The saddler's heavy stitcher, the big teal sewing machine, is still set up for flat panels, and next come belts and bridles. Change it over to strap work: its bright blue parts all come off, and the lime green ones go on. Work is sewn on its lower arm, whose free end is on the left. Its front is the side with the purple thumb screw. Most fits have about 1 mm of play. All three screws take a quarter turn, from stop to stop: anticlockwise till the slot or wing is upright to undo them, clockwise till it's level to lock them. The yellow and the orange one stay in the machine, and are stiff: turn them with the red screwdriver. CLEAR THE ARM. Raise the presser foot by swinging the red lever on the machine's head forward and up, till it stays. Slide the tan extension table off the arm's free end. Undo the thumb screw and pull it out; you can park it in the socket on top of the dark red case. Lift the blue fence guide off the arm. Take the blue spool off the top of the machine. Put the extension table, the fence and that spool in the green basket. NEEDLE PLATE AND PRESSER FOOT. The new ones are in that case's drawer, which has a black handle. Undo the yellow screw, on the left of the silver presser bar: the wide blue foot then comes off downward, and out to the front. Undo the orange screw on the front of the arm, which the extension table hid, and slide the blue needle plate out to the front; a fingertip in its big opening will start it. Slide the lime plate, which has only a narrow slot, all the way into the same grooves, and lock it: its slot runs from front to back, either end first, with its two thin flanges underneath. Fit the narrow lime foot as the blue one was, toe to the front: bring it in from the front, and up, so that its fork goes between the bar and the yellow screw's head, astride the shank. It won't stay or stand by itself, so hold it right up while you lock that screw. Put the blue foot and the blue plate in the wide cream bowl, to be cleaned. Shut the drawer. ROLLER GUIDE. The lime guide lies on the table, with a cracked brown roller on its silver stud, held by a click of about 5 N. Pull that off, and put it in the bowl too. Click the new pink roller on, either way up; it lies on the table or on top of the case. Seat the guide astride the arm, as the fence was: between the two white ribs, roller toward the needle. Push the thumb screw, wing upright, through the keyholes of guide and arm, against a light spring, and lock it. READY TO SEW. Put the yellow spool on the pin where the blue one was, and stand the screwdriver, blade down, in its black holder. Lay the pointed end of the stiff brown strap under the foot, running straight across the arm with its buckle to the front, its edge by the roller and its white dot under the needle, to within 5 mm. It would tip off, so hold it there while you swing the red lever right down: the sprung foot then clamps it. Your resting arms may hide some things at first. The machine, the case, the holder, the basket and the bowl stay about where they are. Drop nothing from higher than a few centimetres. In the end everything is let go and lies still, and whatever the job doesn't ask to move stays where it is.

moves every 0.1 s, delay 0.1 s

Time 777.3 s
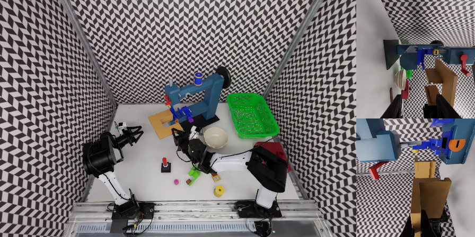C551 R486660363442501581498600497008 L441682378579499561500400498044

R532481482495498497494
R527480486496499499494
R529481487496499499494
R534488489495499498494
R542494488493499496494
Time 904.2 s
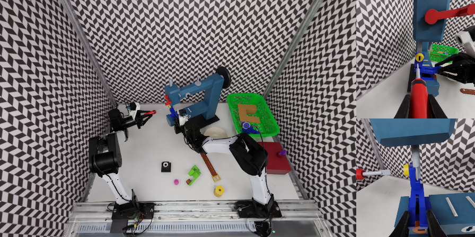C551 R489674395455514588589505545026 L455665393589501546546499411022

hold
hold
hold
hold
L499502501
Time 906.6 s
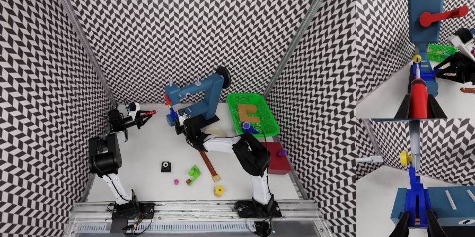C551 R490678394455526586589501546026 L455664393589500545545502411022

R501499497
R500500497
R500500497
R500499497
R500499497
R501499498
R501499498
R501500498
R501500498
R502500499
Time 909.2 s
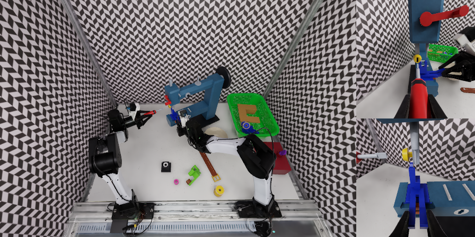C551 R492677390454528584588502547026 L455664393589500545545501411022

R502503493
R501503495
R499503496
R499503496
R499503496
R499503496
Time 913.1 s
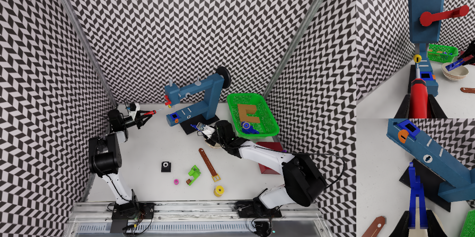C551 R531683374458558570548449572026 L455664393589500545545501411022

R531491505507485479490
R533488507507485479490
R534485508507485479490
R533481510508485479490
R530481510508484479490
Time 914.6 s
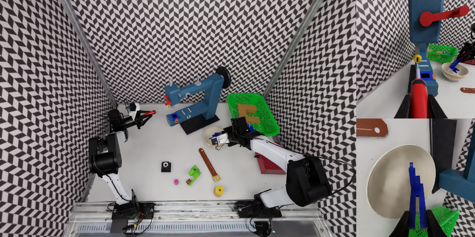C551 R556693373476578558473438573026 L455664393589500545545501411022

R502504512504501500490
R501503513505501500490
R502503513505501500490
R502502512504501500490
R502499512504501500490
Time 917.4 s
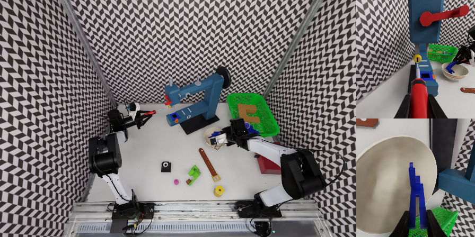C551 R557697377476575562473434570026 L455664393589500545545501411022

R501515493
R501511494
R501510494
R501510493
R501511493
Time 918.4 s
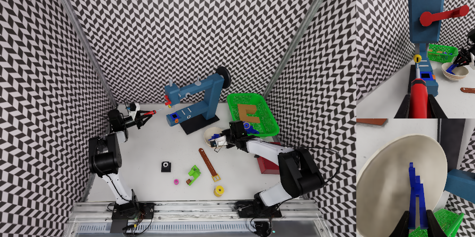C551 R557702376477576560473435571026 L455664393589500545545501411022

hold
hold
R500500500500500499518
R500500500500500499518
R500500500500500499516
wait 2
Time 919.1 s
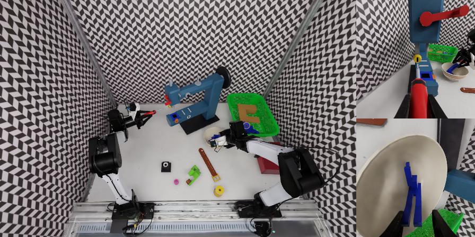C551 R557701376476576561473435571042 L455664393589500545545501411022

hold
R504487494 L502499497501499502490
R507473488500501500500 L505499495503498503490
R507471487 L505499494503498503490
R501466493500503505500 L507494489507495506490
R495470500497505509500 L509488485511493509490
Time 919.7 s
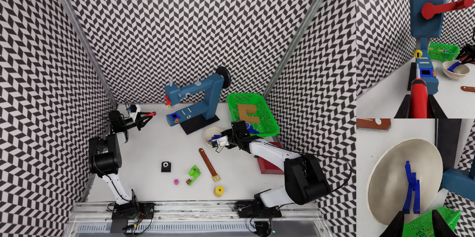C551 R558695373476575561473434570042 L455668392588503548548500412022

R488476507493507516500 L514487479514490514490
R482478512492509521500 L517490477515487518490
R479484515490510524500 L519497479514485521490
R476489516488511525500 L519503482512483522490
R476490516486511526500 L517506487511482523490
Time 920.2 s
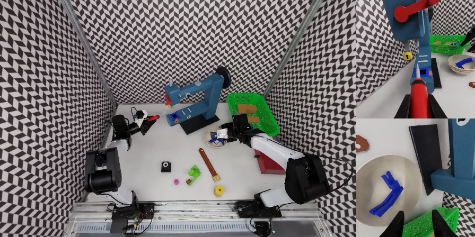C551 R553687378468573560492435575042 L462665384580510559557519420022

R475487517486511526500 L516507490510481523490
R475486517486511526460 L513503493510480523490
R475486517485511526460 L511500494511479522490
R475488516484510526481 L508497496512479522490
R475488516484510526500 L506496497513479522490
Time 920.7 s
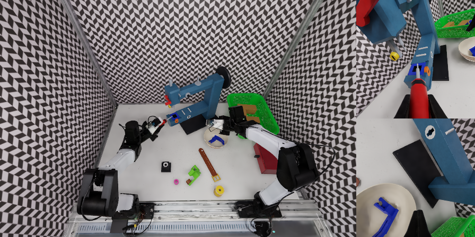C551 R543683387454570554522450584000 L473668378562523575562545436022

R476488515483509526500 L504494498514479522490
R476488515482509525500 L503493498515480522490
R476487515482509525500 L503494498514480523490
R477488514481508525500 L502494498514480523490
R477489513480507524500 L503495497514480523490
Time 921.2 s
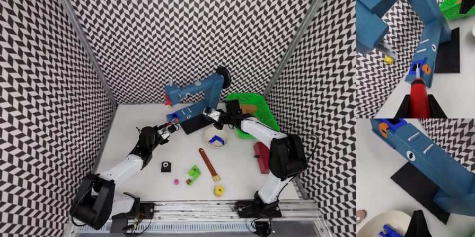C551 R535680394441564548543475587000 L481670375541527587555569453022

R478489514479507524500 L503498497513479523490
R484492508484505518500 L504501498513479522490
R491494502489503512500 L505501498513478521490
R495496498493501507500 L506497497514477519490
R497496499496500504500 L508493496516477518490
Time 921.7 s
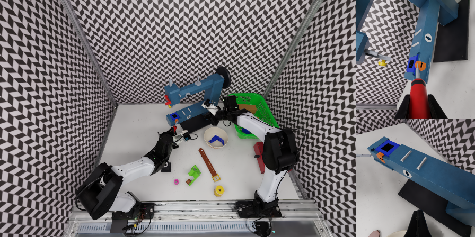C551 R530678398432560543551497586000 L488678372516528595535588468022

R498497500497500503500 L511488496517477516490
R499497501498500502500 L513483497519477514490
R499497501 L515484495518477513490
L515488493517478513490
L512493492514479512490
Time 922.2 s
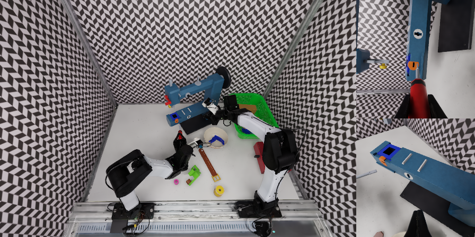C551 R530677398431559542552500586000 L497684369491515598511598486022

L508495493511481510490
L503493495508483506490
L499491501507485502490
L498491506505487500490
L498493507504489499490
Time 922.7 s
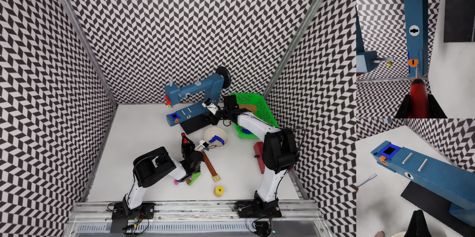C551 R530677397431559541552501586000 L500687368473505596497600494022

L497492508503491498490
L497492509503493497490
L496492510502494497490
L496494511502495497490
L498495511502495497490
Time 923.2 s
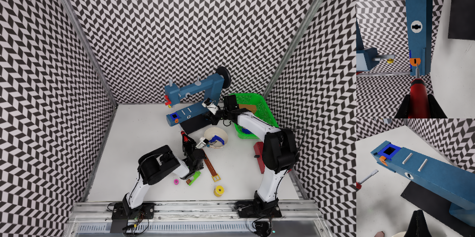C551 R530677397431559541552501586000 L499686371465503594498600496022

L499497509501496498490
L500497506501498499490
L499497503
L500497503
L500497503
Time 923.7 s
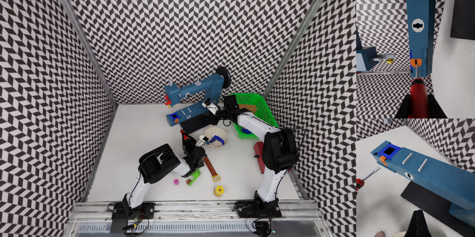C551 R530677397431559541552501586000 L499686372463503593498600496022

L500497503
L500496502502499498490
L500496501
L500497501
hold
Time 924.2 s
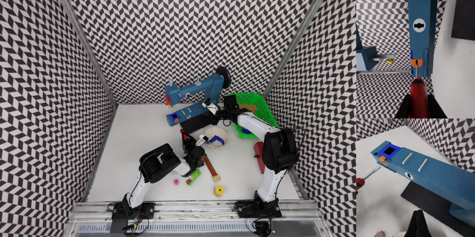C551 R530677397431559541552501586000 L499685373463502593498600497022

hold
hold
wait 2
L499501502
L498501505
L498501506
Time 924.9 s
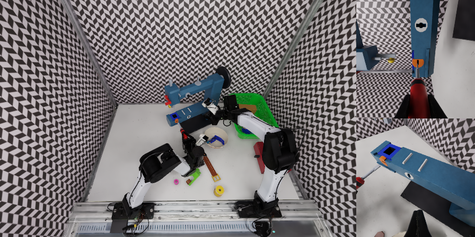C551 R530677397431559541552501586000 L499685373462502592499600498022

L499501507
L499501508
L501501507
L502501505
L504501502499503501490
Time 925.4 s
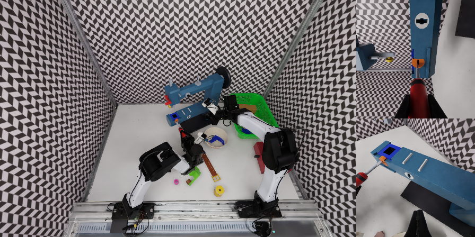C551 R530677397431559541552501586000 L497685376460502592500600498022

L504501502499503501490
L504501502499503501490
L504501502499503501490
L504501501
L502500501
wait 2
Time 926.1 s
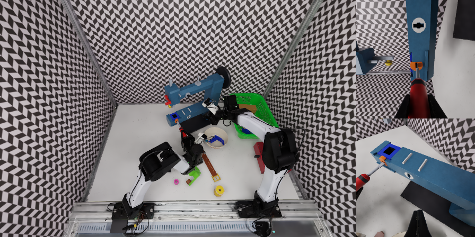C551 R530677397431559541552501586000 L498686376463503593498600496022

L499498499
L499498499
L499498499
L499498499
L499498499
L499498499
L499498499
L499498500
hold
L500498500
hold
L500498500
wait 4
L499498501
L499498502
L498499503
L498499505
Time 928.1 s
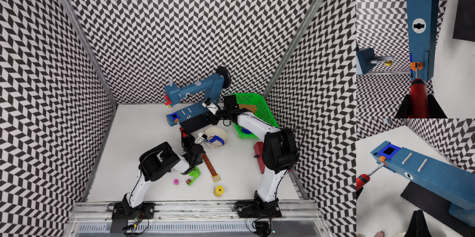C551 R530677398431559541552500586000 L498686376463503593499600497022

L498500505
L498500506
L499500505
L500501503
L500501502
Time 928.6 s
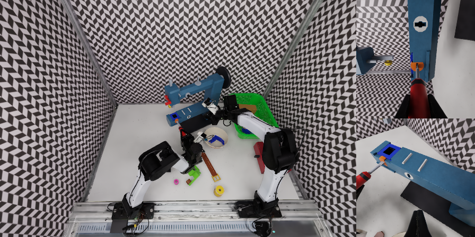C551 R530677398431559541552500586000 L497685377462502593499600497022

L500501502
L500501502
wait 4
L500501502503500493490
L500501502506500486490
L500501503508500480490
L500501503510500476490
L500501503511500474490
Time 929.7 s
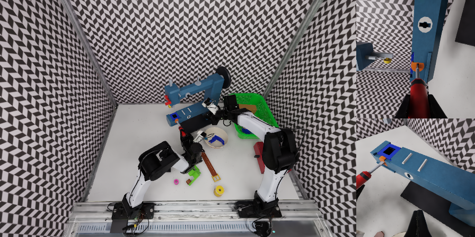C551 R530677398431559541552500586000 L497685378462502593513599503022

L500501503511500473490
L500501503511500472490
L500500503512500472490
L500500503512500472490
L500500503512500472490
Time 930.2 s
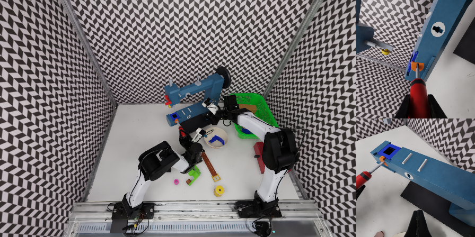C551 R530677398431559541552500586000 L497686378463502593541590514021

L501500503512500471490
L500500503512500470490
L501500503512500470490
L500500503512499471490
L500500503512499472490
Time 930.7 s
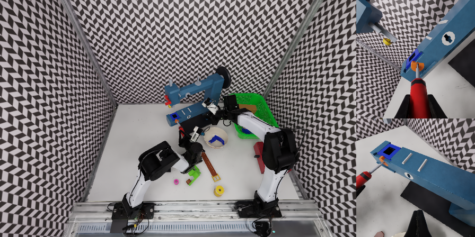C551 R530677398431559541552500586000 L497686378463502593567570525022

L500499502512500472490
L500499502512500472490
L500499502512499471490
L500499502512499471490
L500499502512499471490
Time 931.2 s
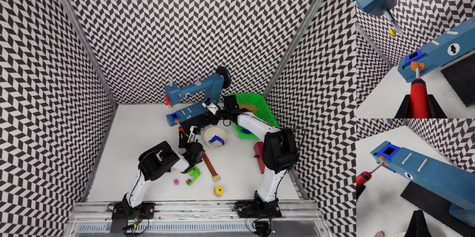C551 R530677398431559541552500586000 L497686378463502593584544532022

L500499502512499471490
L500499502512499471490
L500499502512499472490
L500499502512499472490
L500498502512499472490
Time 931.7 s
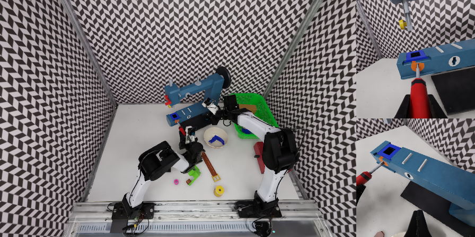C551 R530677398431559541552500586000 L497686378463502593592512536022

L500499502512499471490
L500498502509499478490
L499499502506499486490
L499499501504499492490
L499499501503500495490
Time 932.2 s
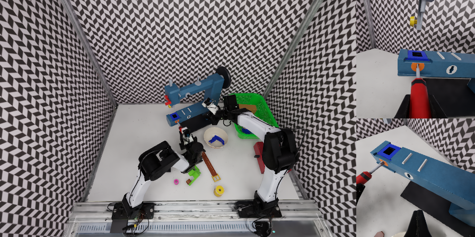C551 R530677398431559541552500586000 L497686378463502593592490537022

L499499501503500495490
L499499501503499495490
L499499501503500495490
L499498501502500495490
L501499500500500502490
L502499498497500509490
L503499495496500512490
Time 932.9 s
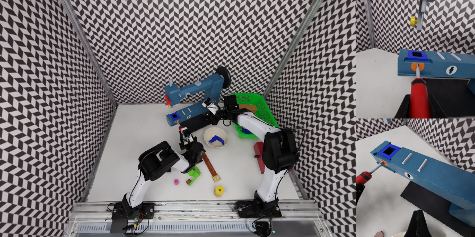C551 R530677398431559541552500586000 L497686378463502593592490537022

L504499493496500513490
L506499488496500511490
L507500484497501508490
L508500482498500505490
L509500479498500505490
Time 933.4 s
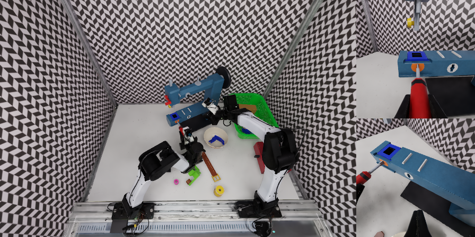C551 R530677398431559541552500586000 L498685377463502593593498537022

L508500480498501505490
L505501482498500506490
L502502483497499506490
L502504482496499507490
L502505483496500508490
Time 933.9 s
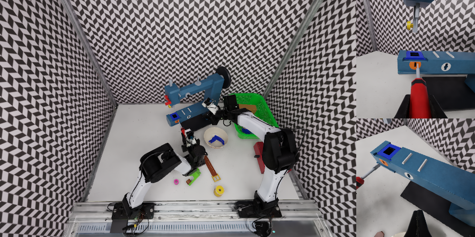C551 R530677398431559541552500586000 L501684373463501593593494537022

L501505486496500508490
L499505489496500508490
L498506490496500508490
L498506490496500508490
L499506490496500508490
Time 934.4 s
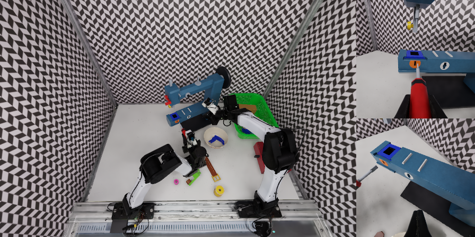C551 R530677398431559541552500586000 L501684372463501593593494537022

L499504492496500508490
L500502495497500506490
L499501498498500504490
hold
L500502500
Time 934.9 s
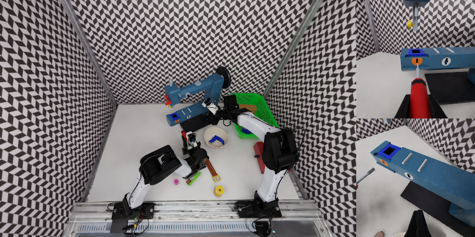C551 R530677398431559541552500586000 L501685370463502593593501537022

hold
hold
hold
hold
L499500501498502501490
L498499501497503502490
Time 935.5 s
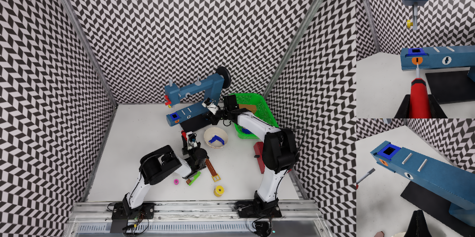C551 R530677398431559541552500586000 L501685370463502593593502537022

L496497501494506503490
L495496503491509503490
L492500500486512504490
L489505497481513505490
L486512494477513506490
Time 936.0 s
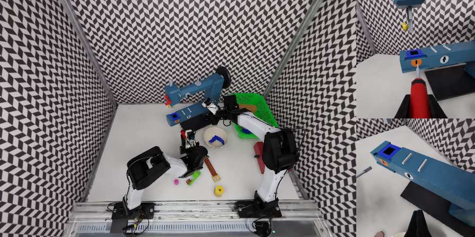C551 R530677398431559541552500586000 L499680368474510596596510525022

L484517492474513506490
L484520488472513507490
L484520486472513507490
L485518484472513507490
L487515484472512506490
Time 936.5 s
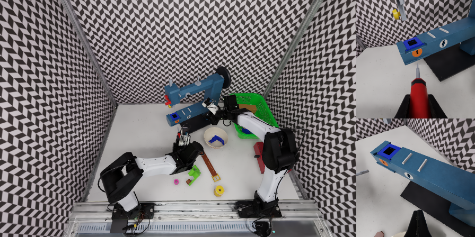C551 R530677398431559541552500586000 L493681364488537592598521504022

L488511483472512506490
L489506484473512505490
L489502483473511504490
L488501482473511505490
L488501480473512505490
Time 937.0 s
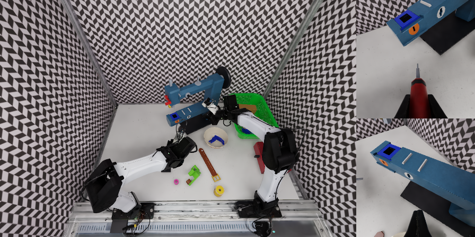C551 R530677398431559541552500586000 L488683358497564577595525483022

L486502478472512506490
L485502476472512505490
L486500476473512505490
L486498474473513505490
L487497474473513504490
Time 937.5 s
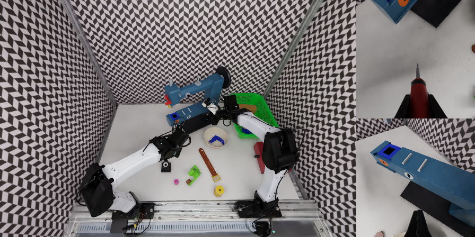C551 R530677398431559541552500586000 L483683351501583555591523465022

L487496474473513504490
L486498473473513504490
L486500472472514505490
L485503472471513506490
L490503478478510505490
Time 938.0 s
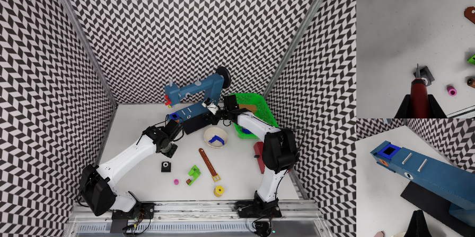C551 R530677398431559541552500586000 L477680342503597525583512445022

L491503480480509504490
L491503481482508503490
L491502485483506502490
L494505490487504502490
L497507493491503501490
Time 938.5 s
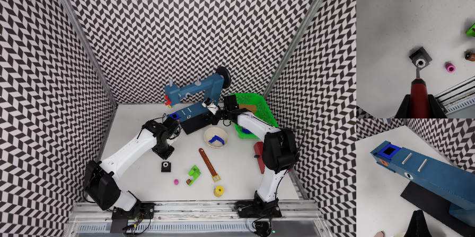C551 R530677398431559541552500586000 L473681335500600507577504437022

L499509496493502500490
L499510498494501500490
L498513498494500501490
L499513498495499501490
L500511499496499501490
